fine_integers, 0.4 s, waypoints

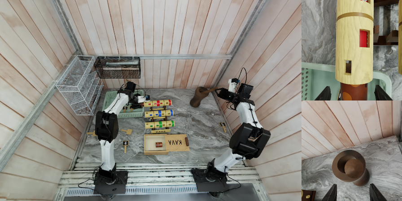R 480 -436 264, 87 21 -46, -1 -90 -43, 44. L 479 127 136, 31 -43 -85, -95 -9 -30, 58. Camera -118 62 904, 63 -1 -77, -2 -100 0
48029,-43592,26442,-23775,3154,-13681,4356,47929,12739,13611,20884,-20530,8339,5799

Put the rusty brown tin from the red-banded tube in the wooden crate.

47978,-43589,26437,-23767,3083,-13644,4392,47692,12364,13428,20785,-20418,8323,5834
